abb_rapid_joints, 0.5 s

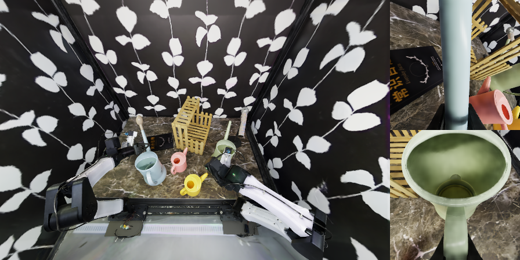R joints 51 57 49 -60 40 59, 214 -220 174, 67 -20 -71, -30 -95 -2, 18. L joints 14 80 40 -2 56 -6, 348 249 154, 61 -70 -37, -40 -67 63, 24. Camera -55 -58 799, 64 -1 -77, 0 -100 1
T_ROB_R: MoveAbsJ [50.5,57.1,48.9,-59.5,40.2,58.5], vmax, fine, tool0;
T_ROB_R: g_MoveTo 17.8;
T_ROB_L: MoveAbsJ [13.8,79.6,40.1,-2.1,56.2,-6.1], vmax, fine, tool0;
T_ROB_L: g_MoveTo 24.5;

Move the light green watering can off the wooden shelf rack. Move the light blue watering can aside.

T_ROB_R: MoveAbsJ [50.8,56.9,48.7,-61.2,41.3,59.9], vmax, fine, tool0;
T_ROB_R: g_MoveTo 0.0;
T_ROB_L: MoveAbsJ [15.3,83.6,40.1,7.5,52.9,-11.7], vmax, fine, tool0;
T_ROB_L: g_MoveTo 0.0;
